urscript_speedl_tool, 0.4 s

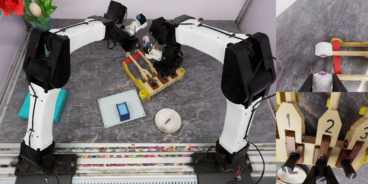R 119 619 446, 1 100 1, 72 -1 69, 16. L 0 615 615, 56 74 38, 56 0 -83, 30. Camera 709, 1 86 51, 100 -1 0

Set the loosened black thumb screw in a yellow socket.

speedl(in_tool([-0.003, -0.001, -0.003, 0.00, -0.01, -1.90]), a=5) # right
rq_move(230) # right
speedl(in_tool([0.000, 0.000, 0.000, 0.00, 0.00, 0.00]), a=5) # left
rq_move(192) # left
